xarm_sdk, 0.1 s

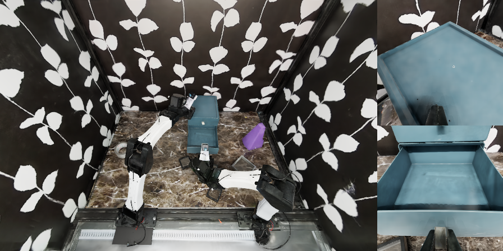R 311 -36 123, 93 -2 -38, -3 -100 -2, 14. L 554 19 236, 66 -59 -46, -67 -75 0, 0. Camera -113 52 907, 62 -1 -78, 0 -100 1
right.set_servo_cartesian([311.2, -35.5, 123.1, -177.3, -67.8, -4.1])
right.set_gripper_position(128)
left.set_servo_cartesian([554.3, 19.2, 235.5, -179.6, -62.4, -42.1])
left.set_gripper_position(0)

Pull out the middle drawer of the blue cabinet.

right.set_servo_cartesian([302.2, -44.0, 114.7, -182.7, -66.4, 0.4])
right.set_gripper_position(268)
left.set_servo_cartesian([547.8, 23.2, 209.4, -182.7, -57.5, -38.9])
